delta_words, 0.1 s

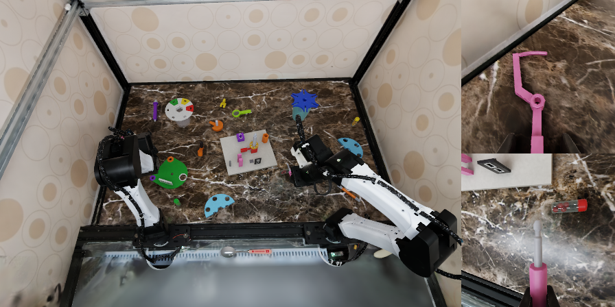R 207 801 323, -29 94 20, 95 25 20, 12. L -415 910 516, -55 57 61, 75 0 66, 40. Camera 923, -2 88 47, 100 2 0

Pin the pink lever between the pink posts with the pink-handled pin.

R right 0 close 12 L right 1 down 2 near 2 tipnear 1 close 6
